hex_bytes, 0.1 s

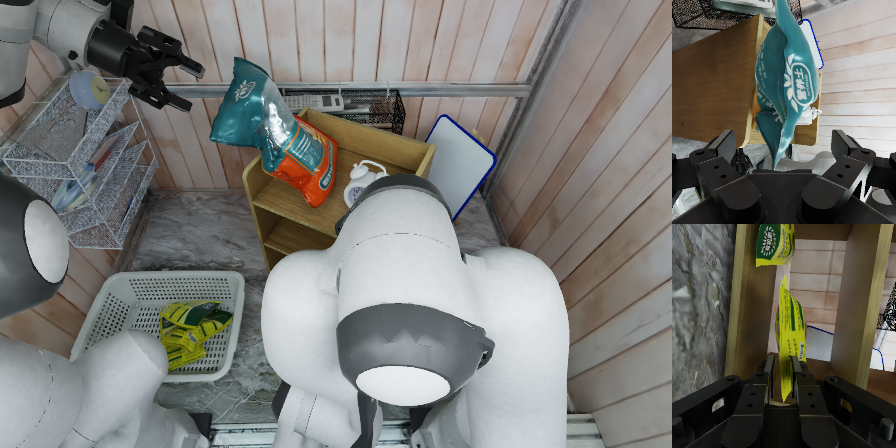R 25 800 369, 31 20 93, -2 -98 21, 13. L -252 349 588, 84 55 0, 54 -83 -17, 85. Camera 890, 0 78 63, 100 0 0

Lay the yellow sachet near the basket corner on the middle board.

7FF7F9812800800800FFF800800800800800800000
